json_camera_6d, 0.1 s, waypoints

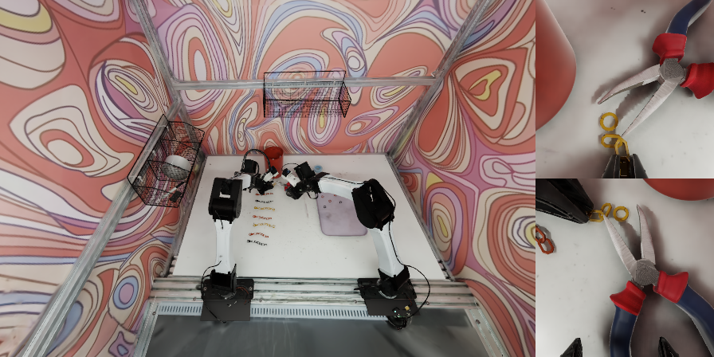R 121 67 1037, -39 24 89, 67 -58 46, 51. L 17 43 1080, 64 17 74, 48 66 -57, 9. Camera 880, -4 -63 -78
{"right": {"position": [0.121, 0.067, 1.037], "rotation": [-0.627, -0.776, -0.064, 0.672, -0.581, 0.459], "gripper": 0.051}, "left": {"position": [0.017, 0.043, 1.080], "rotation": [0.592, -0.730, -0.342, 0.483, 0.661, -0.574], "gripper": 0.009}}

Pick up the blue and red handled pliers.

{"right": {"position": [0.120, 0.072, 1.044], "rotation": [-0.635, -0.768, -0.084, 0.664, -0.598, 0.449], "gripper": 0.052}, "left": {"position": [0.018, 0.042, 1.081], "rotation": [0.593, -0.730, -0.340, 0.482, 0.660, -0.577], "gripper": 0.005}}
